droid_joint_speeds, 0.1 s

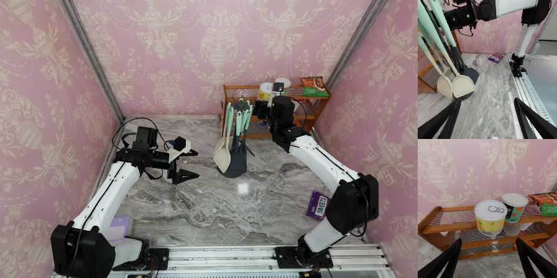R joints 19 94 82 0 23 5, 509 -198 331, 98 -8 -20, -8 -100 0, 89. L joints -10 73 65 -46 67 50, 244 99 276, 5 -95 -31, -100 -6 2, 89. Camera -121 60 857, 63 -1 -77, -1 -100 1

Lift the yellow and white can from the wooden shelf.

[-0.07, 0.34, 0.32, 0.02, 0.10, -0.03, 0.06, 0.00, 0.00, 0.00, 0.00, 0.00, 0.00, 0.05]
